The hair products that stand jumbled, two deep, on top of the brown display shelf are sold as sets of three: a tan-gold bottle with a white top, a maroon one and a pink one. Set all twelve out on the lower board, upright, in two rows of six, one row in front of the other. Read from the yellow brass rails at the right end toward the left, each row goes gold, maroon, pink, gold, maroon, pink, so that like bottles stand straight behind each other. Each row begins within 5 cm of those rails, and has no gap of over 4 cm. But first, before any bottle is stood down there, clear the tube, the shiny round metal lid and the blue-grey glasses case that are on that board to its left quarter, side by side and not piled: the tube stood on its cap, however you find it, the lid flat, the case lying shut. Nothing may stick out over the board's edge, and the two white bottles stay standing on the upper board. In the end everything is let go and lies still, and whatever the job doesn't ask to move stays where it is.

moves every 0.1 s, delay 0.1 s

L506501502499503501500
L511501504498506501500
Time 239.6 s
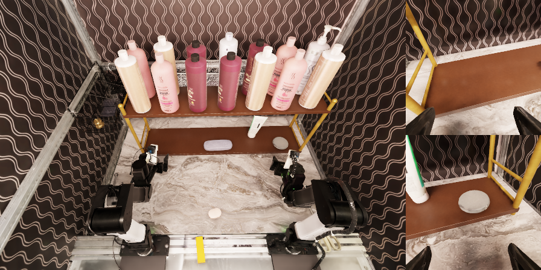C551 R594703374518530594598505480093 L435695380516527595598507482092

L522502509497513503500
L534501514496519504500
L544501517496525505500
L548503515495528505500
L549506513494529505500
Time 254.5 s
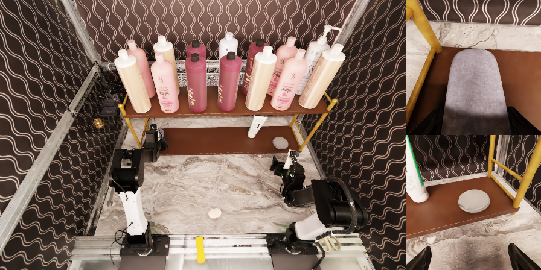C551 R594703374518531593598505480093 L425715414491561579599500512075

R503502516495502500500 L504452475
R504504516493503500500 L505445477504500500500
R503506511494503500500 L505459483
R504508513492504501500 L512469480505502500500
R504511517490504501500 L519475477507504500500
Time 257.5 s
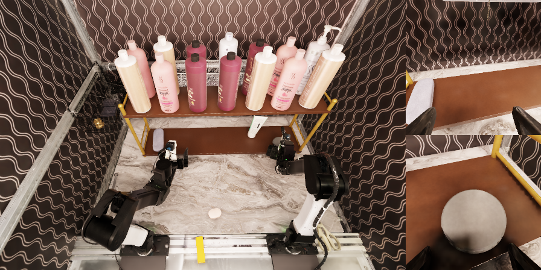C551 R599716399525556579596500470093 L461681379518515597598499482090

R502498503 L499487500505499500500
R501498502 L499491500504500500500
L500496500
hold
hold
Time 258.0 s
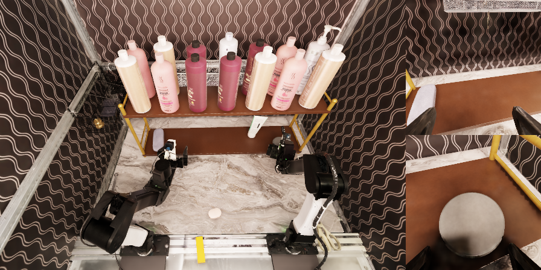C551 R599715399526555579595499469093 L461677379517510598599500483090

hold
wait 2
R502502505
R505504510
R506504514
R506504514
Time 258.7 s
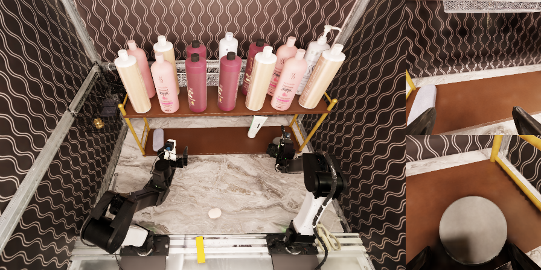C551 R600715402526555579595499469093 L461677378517510598599500483090

R505503512
R504504510
R502504508498498501500
R501506504497498501500
R500507502496497500500
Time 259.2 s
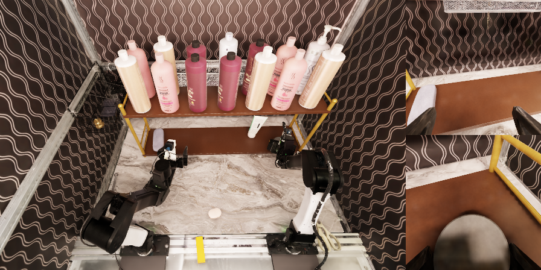C551 R602714408527552581595500468093 L461677378517510598599500483090

R500508502496497500500
R501508504496498500500
R501507504496498500500
R500507502496498500500
R499508498496498500500
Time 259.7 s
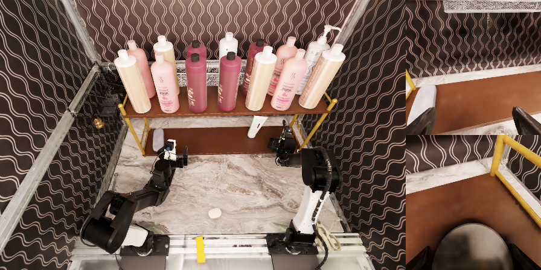C551 R603714411527552581595501468093 L461677378517510598599500483090

R499509496495497500500
R499509496495497500500
R499509496496498500500
R498508497496498500500
R498506497497498500500
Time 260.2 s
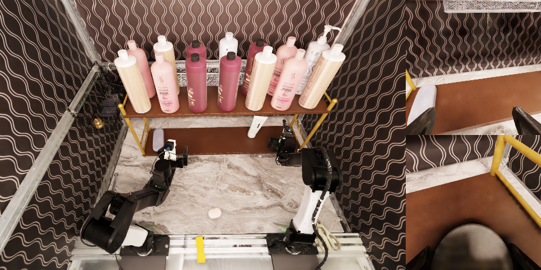C551 R603715411527553580595500468093 L461677378517510598599500483090

R499505498497498500500
R499503499
R500502499
R500502498
R500502498
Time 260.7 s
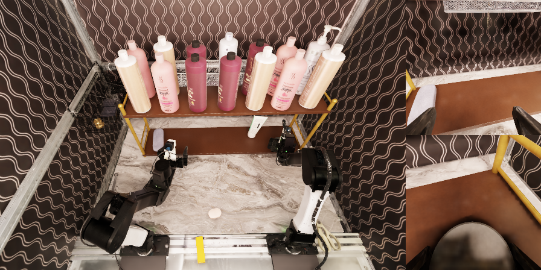C551 R603716410526555579595499470093 L461677378517510598599500483090

R500502498
R500502498
R500502498
R500502498
R500502498
R500502498
R500502498500500500495
R500502498500500500495
R499502498500500500490
R499502498500500500490
R499502498500500500490
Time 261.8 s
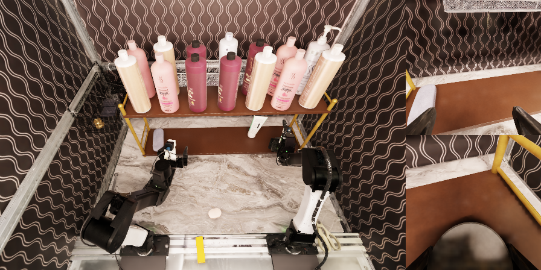C551 R603716410526555579595499470086 L461677378517510598599500483090

R499502499500500500495
R499502499499500500495
R499494499499500500495
R499487499499500500505
R500480499
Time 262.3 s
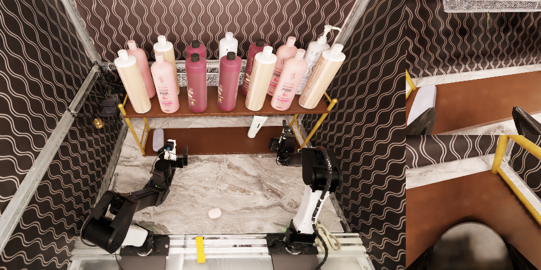C551 R603716410526555579595499470086 L461677378517510598599500483090

R500473499
R500473502
R500473505503500500500
R501473509506501499500
R502473510507501499500
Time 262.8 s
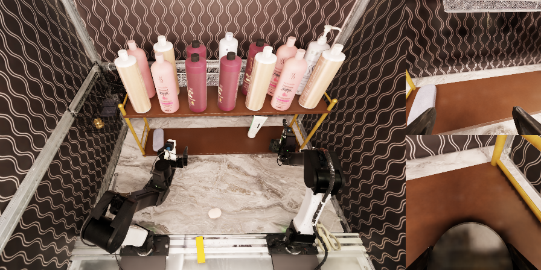C551 R603715407525560576595498470086 L461677378517510598599500483090

R502473511507501499500
R503473511507501499500
R502473511507501499500
R503475511507501499500
R502482508506501499500
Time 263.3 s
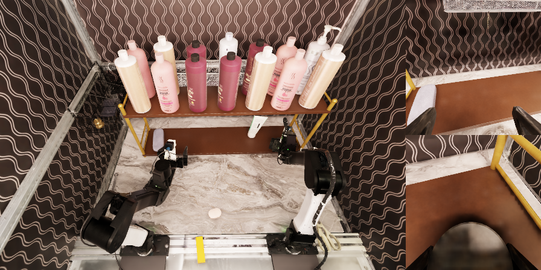C551 R603712408525559577595499470086 L461677378517510598599500483090

R502491504503501499500
R501498502
hold
hold
hold
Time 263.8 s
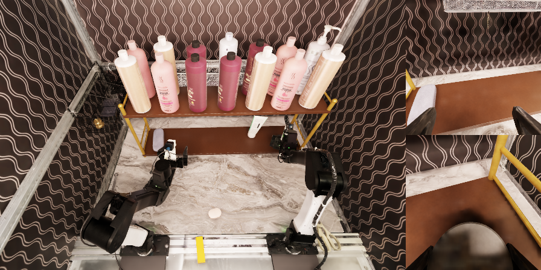C551 R604709409526557578595499469086 L461677378517510598599500483090

hold
hold
hold
hold
hold
